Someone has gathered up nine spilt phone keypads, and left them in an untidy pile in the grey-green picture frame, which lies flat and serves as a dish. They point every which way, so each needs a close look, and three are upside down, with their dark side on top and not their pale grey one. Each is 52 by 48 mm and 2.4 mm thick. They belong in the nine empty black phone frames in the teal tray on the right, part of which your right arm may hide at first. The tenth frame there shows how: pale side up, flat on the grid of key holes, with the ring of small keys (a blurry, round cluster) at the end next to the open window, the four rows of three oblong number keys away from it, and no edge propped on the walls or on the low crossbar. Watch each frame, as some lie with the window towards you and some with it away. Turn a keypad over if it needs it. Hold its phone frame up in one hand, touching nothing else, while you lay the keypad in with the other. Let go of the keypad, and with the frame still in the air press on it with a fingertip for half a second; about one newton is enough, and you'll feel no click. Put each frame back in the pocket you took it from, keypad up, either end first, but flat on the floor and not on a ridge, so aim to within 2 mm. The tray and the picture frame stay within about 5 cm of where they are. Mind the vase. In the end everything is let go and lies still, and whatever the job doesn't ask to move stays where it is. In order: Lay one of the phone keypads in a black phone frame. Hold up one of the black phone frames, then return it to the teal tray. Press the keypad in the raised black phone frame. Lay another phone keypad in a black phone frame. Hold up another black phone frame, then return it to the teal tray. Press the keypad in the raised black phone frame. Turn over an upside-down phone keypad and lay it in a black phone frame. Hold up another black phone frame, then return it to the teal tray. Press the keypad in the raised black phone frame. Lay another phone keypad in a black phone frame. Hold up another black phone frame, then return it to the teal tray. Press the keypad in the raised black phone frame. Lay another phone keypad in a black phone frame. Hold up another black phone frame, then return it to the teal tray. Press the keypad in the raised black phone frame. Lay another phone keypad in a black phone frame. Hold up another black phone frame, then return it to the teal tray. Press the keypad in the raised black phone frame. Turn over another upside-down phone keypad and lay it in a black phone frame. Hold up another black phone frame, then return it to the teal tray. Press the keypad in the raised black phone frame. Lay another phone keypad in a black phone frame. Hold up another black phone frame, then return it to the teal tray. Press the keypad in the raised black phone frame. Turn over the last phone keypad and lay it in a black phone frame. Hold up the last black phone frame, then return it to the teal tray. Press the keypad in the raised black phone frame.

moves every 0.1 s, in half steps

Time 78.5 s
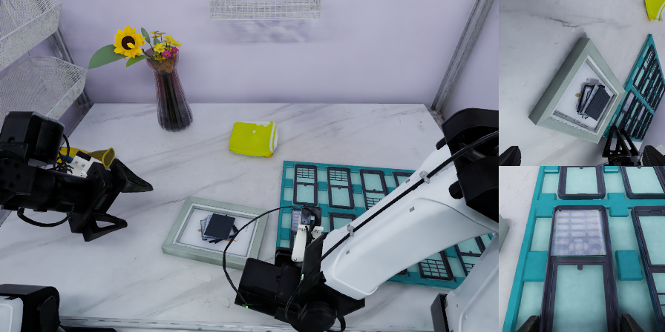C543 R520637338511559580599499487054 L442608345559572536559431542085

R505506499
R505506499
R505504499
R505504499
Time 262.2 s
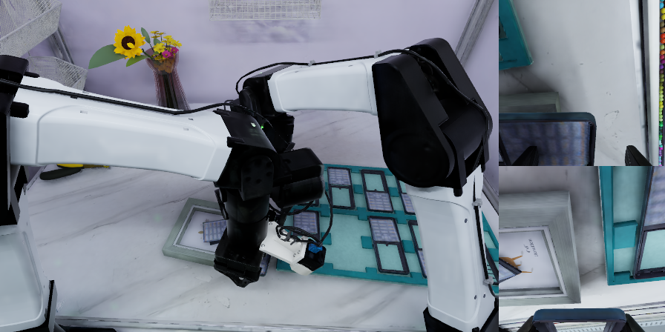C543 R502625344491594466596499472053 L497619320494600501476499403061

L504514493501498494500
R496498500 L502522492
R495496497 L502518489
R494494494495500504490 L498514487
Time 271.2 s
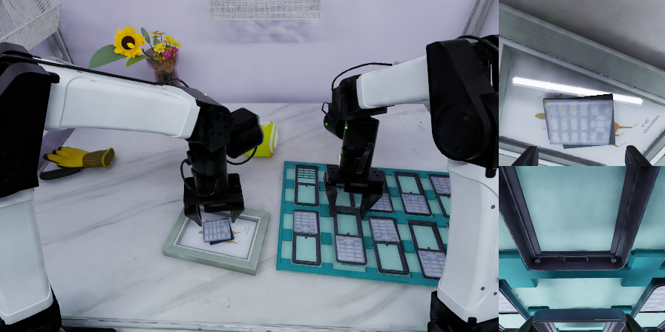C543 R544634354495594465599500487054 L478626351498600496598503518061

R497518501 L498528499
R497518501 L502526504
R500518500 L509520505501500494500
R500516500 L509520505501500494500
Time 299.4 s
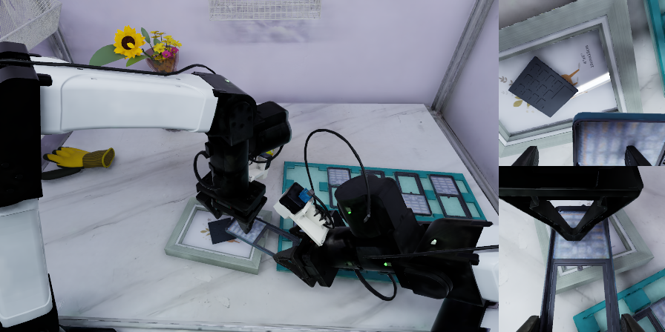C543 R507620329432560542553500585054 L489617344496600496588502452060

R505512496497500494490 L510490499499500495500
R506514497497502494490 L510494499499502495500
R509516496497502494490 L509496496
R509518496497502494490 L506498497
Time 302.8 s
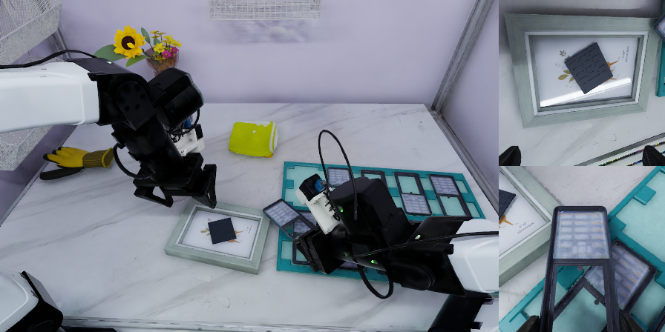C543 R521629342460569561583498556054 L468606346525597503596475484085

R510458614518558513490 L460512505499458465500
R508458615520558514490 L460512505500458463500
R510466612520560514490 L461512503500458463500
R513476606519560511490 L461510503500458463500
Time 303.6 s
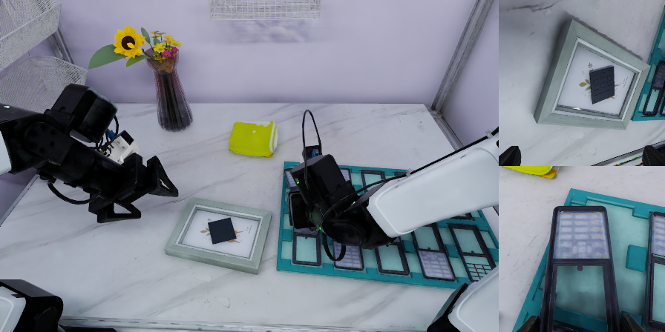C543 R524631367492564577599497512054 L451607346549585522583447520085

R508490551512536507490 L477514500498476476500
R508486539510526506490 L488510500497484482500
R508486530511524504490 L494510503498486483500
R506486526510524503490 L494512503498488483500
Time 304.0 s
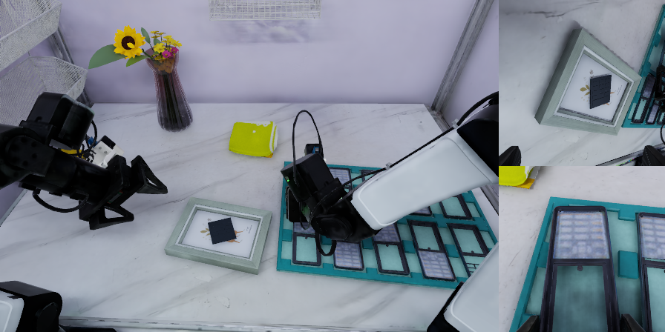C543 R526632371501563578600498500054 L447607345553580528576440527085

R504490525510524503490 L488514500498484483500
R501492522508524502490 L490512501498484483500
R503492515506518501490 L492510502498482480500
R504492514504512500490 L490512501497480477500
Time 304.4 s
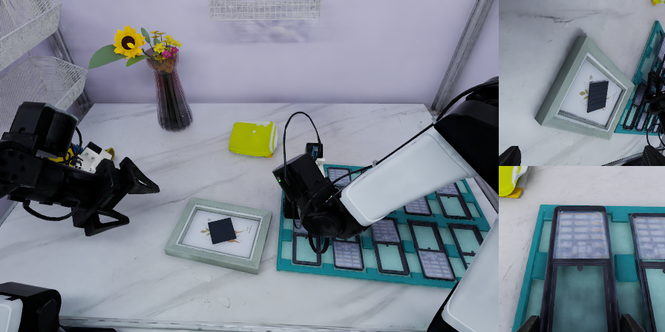C543 R526632373506561579600500492054 L444607345556576534568435534085

R506490510505508499490 L494512503497484482500
R506490510504506498490 L501510503496492486500
R503490511504506498490 L507510504498498492500
R503490511504506498490 L507512504497498494500
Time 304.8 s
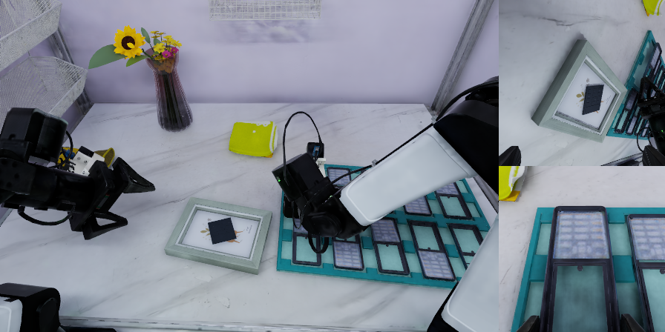C543 R526632373508560579599500490054 L443607345558573537563432537085

R502492508 L505512503497498494500
R501496505 L505514503
L503512502
L502506504
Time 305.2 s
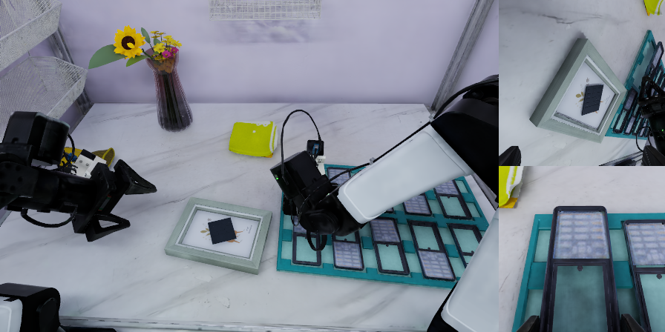C543 R526631374510559580599499488054 L444608345559572536561431538085

hold
hold
hold
hold
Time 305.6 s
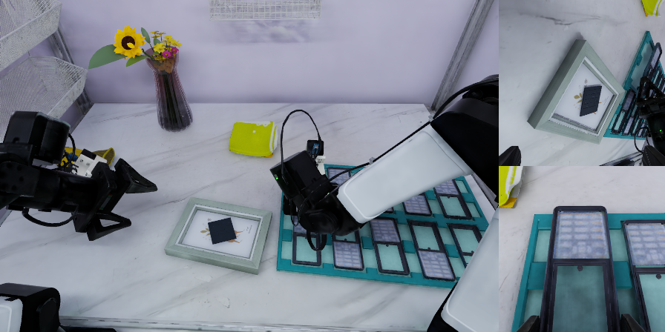C543 R527631374510559580599499488054 L444608345560572537561430538085

L499504497
L499502497
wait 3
R498508499
R499516497
R501518498
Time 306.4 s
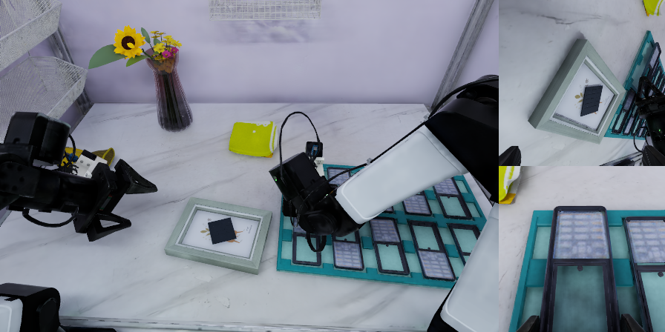C543 R526633374510560579599498488054 L444609345560572536561430538085

R500514500
R501512498
R502510497
R505510496
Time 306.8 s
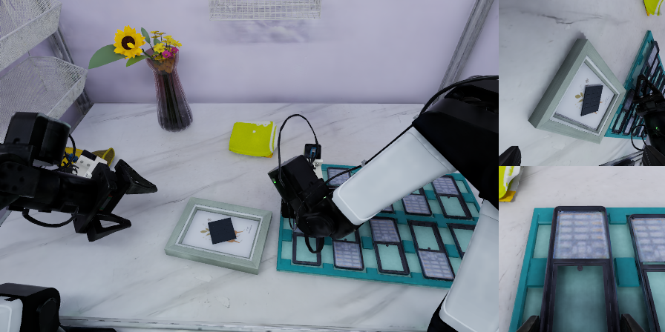C543 R526634375510560580599499488054 L444609345559572536561430538085

R506508494
R506510494
R507510492
R507512492
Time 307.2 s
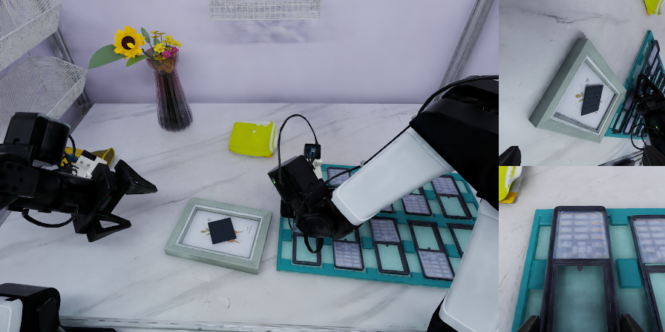C543 R525634375510559580599500488054 L444609345559572536561430539085

R508512491
R508514491
R508516491
R509518492
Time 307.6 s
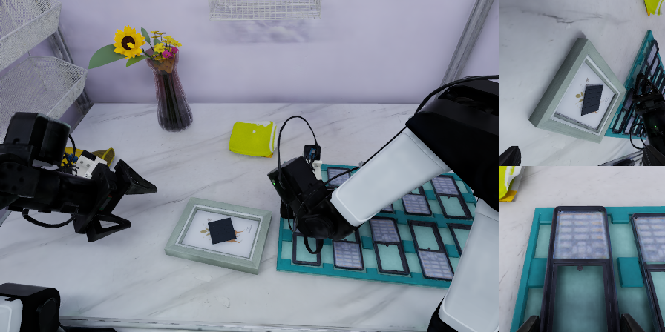C543 R525635375510559580599500488054 L444609345559572536561430539085

R509516492
R508512491
R507508492
R508508493
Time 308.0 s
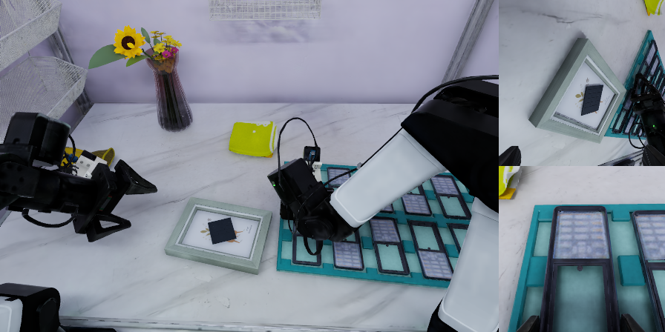C543 R525635375510559580599500488054 L444609345559572536561430539085

R509508492
R509508492
R508508493
R504504498
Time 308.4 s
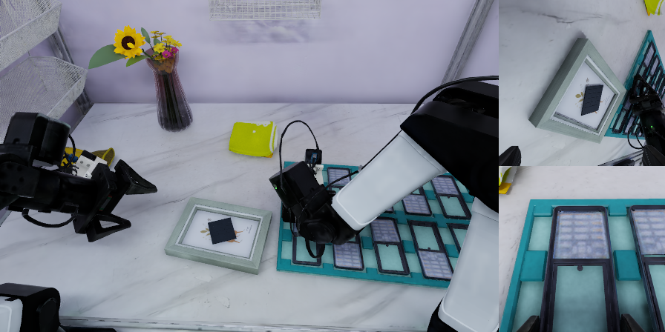C543 R526636374510559580599499488054 L444609345559572536561430539085

hold
hold
hold
hold
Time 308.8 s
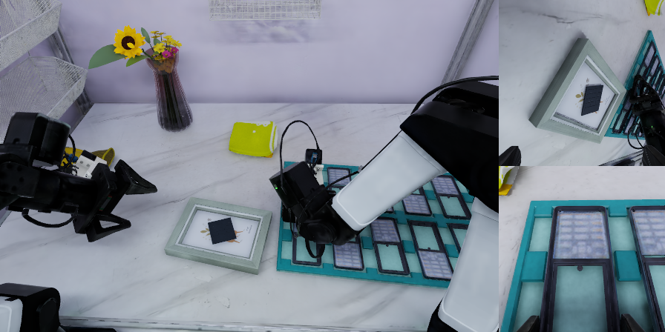C543 R526636374510559580599500488054 L444609345559572536561431539085

R503502499498498499517
R501500498498498499517
R500500500498498499513
hold
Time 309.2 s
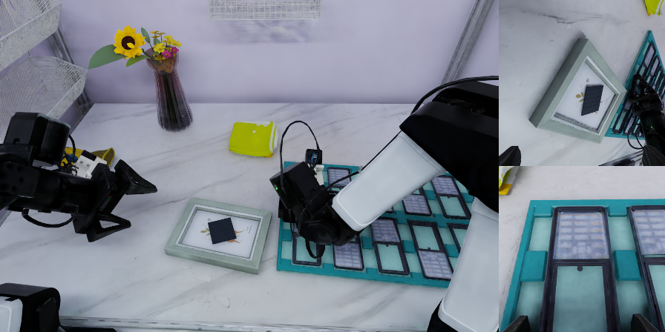C543 R526636374509559580599500488069 L444609345559572536561431539085

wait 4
R498498499
R498494499
R498482499
R498470499
R497458501
R497446505
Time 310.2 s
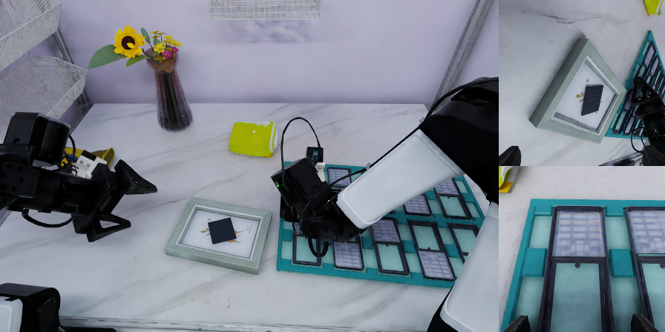C543 R527634372509561579599498490069 L444609345559572536561431539085

R481448501492496502493
R468454495479492500493
R448466482467488497495
R436480468458486497500
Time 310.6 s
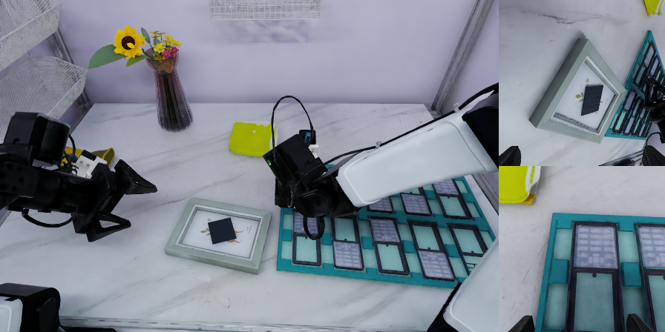C543 R521626373505567574600498495063 L444609345559572536561431538085

R427496451452484495500
R426506444448486493500
R453518453457492491500
R455522449455492490500
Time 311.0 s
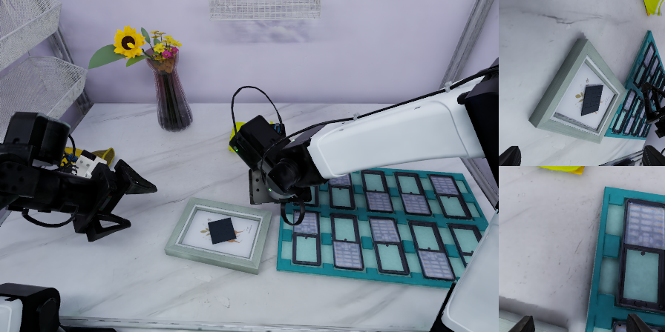C543 R508625367500581559600496505063 L444609345559572536561431538085

R451518449454492492500
R452510459462494494500
R444508456461492496500
R443512451457490494500
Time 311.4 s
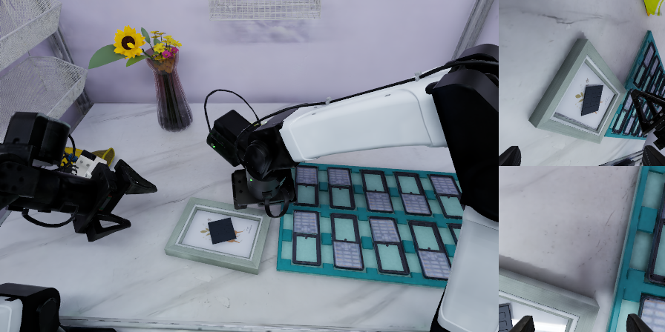C543 R499626362499590543599495512063 L444609345559572536561431538085

R452512459465492493500
R450514458465492493500
R459514456463492492500
R453512461465494493500
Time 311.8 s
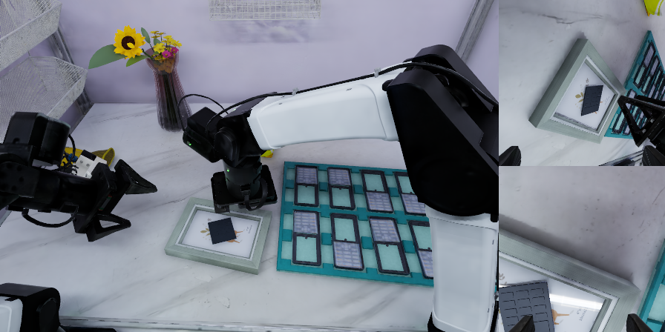C543 R490627357499596527598496518063 L444609345559572536561431538085

R468510468473496494500
R478510466473496494500
R483510469476496493500
R477510475478496494500
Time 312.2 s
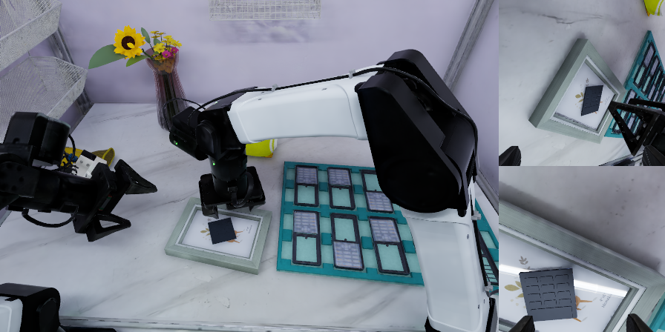C543 R485628353499599516598498521063 L444609345559572536561431538085

R479512476480496495500
R483512477481496494500
R487512479481494494500
R488514481478492494500
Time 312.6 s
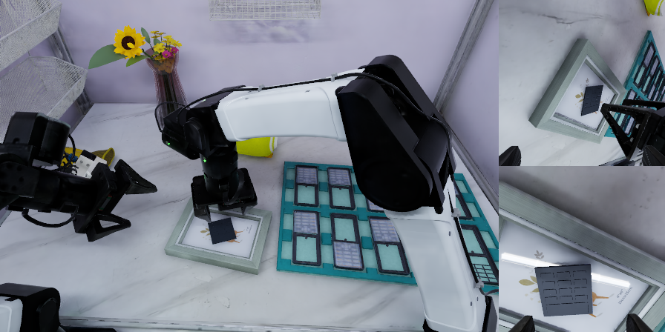C543 R481629351499600508597499523063 L444609345559572536561431538085

R489516482478490494500
R493516484481492494500
R500512488485494494500
R503506490491498495500
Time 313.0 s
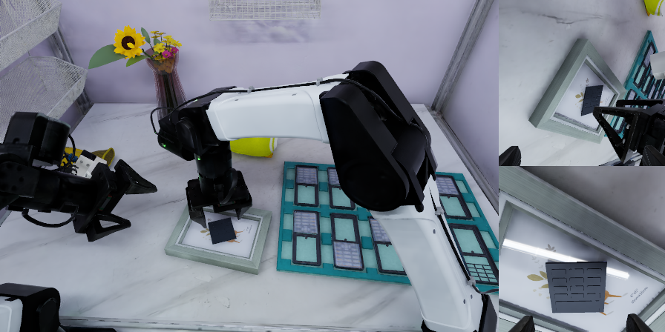C543 R480631349500600501596500527063 L444609345559572536561431538085

R504504493493498496500
R503504495
R504504498
R503504499
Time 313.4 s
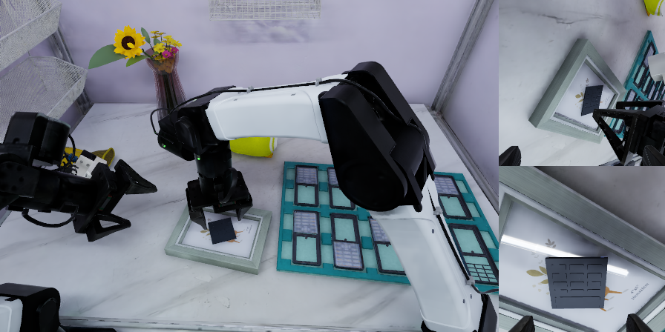C543 R480631349500600499596500528063 L444609345559572536561431538085

R503504499
hold
hold
hold
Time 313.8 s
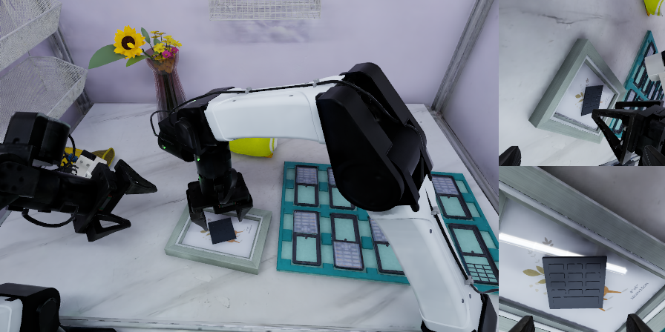C543 R480631348501600498596499528063 L444609345559572536561431538085

hold
R496512502
R495524504
R494530506501500503500
R495524504
R496524502
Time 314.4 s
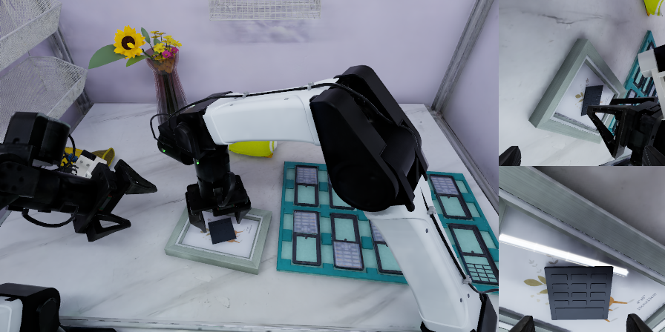C543 R479634349500600498596500528063 L444609345559572536561430538085

R499524502
R499528502
R503526499
R503524499500500500500
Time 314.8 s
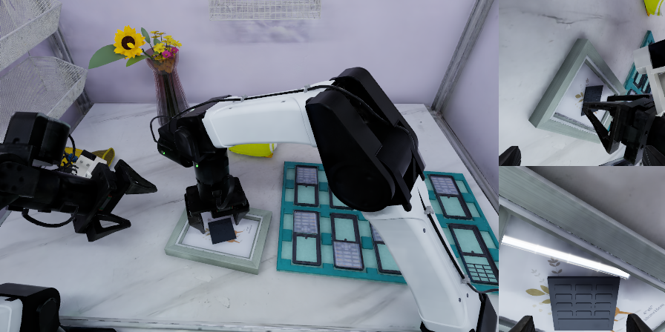C543 R478636349500600498596501528063 L444609345559572536561430538085

R505522499
R504520500
R505518499
R505516499
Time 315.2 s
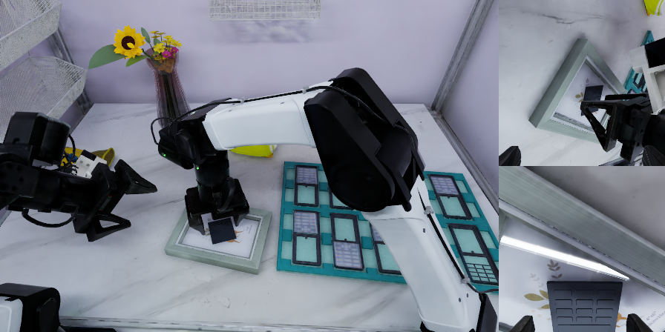C543 R478637349499600499596501529063 L444609345559572536561430538085

R505516499
R505516499
R505516499
R505514499
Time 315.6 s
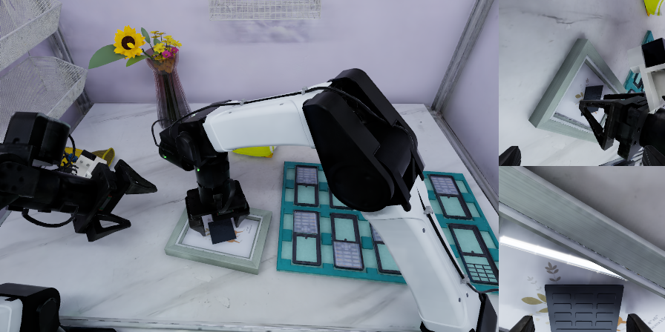C543 R478638349499600499596501529063 L444609345559572536561430538085

R504512500
R504510500
R503508499
R501504498
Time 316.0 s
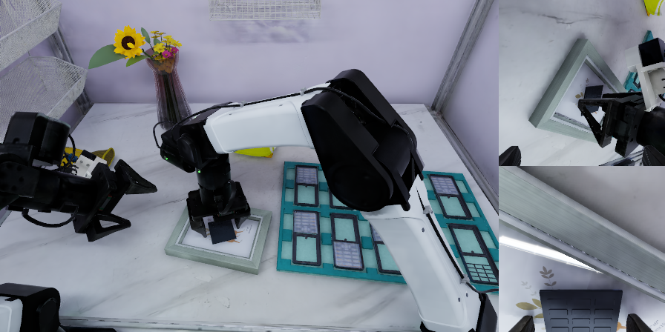C543 R479639349500600499596501528063 L444609345559572536561430538085

hold
hold
R501502498
hold
hold
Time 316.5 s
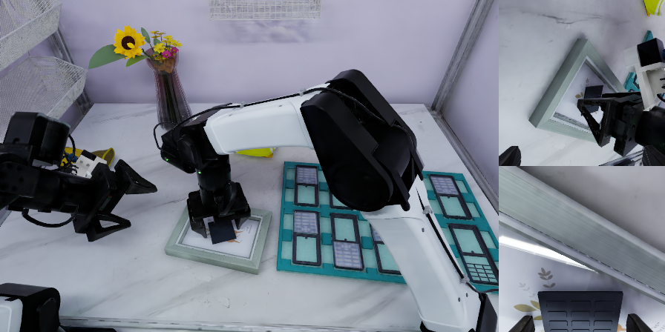C543 R479639349500600498596501528063 L444609345559572536561430538085

hold
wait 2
R500500500502500501481
R500500500502500501481
R500500500500500500489
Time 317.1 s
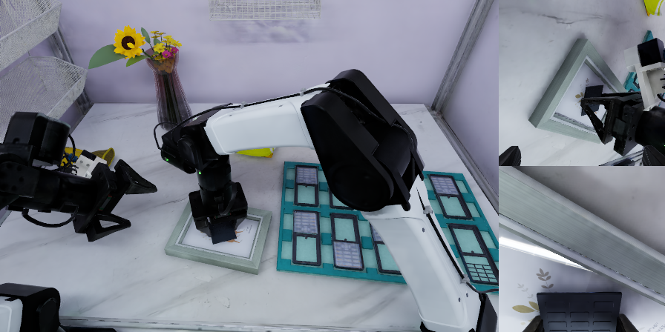C543 R479639350500600499596500528047 L444609345559572536561430538085

hold
hold
hold
R500500500500500500507
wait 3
R498496499
R498494499
R500486500
R500478500
R502440492
R504402486
R502382480
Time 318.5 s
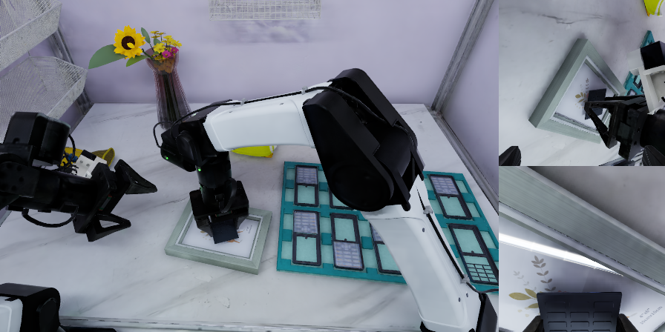C543 R480636349502600497596499528047 L444609345559572536561430538085

R502372480503500506500
R502398480503500506500
R502430485
R501456491
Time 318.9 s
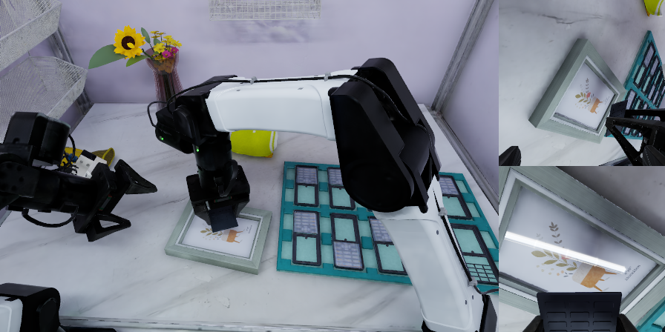C543 R481625347501600497596500529047 L444609345559572536561430538085

R497466494
R495466497504502505500
R492466498504502505500
R491468499504502505500
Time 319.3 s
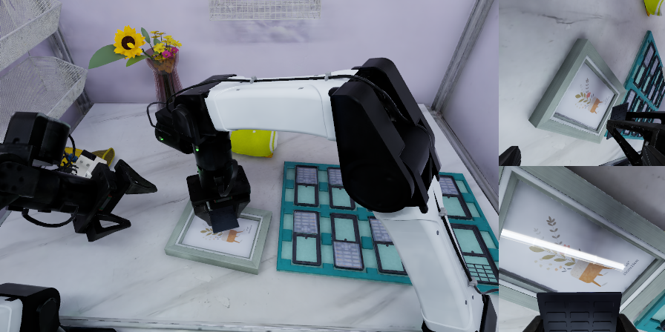C543 R481624346501600497596499529047 L444609345559572536561430538085

R493472500504502505500
R497482501
R502494501
hold
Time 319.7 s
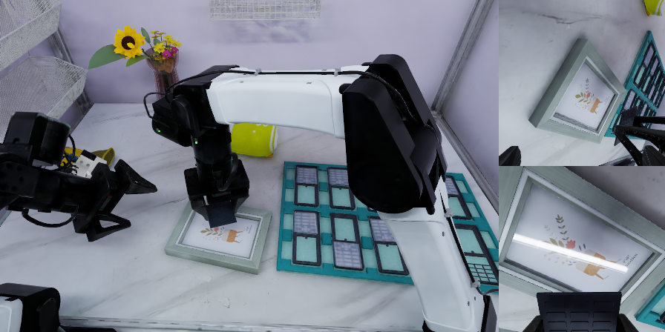C543 R480621346499600498596501528047 L444609345559572536561430538085

R501504503
R499504502
R499504502
R499504502
R499504502
R501504503
R502504501
R502506501
R502506501
R502506501
R502506501
R502506501
R502506501
R500504500
R502504504507492504500 L507500504507508495500
R504502505516484509500 L515498511517516491500
R508498507524476514500 L528498516524524486500
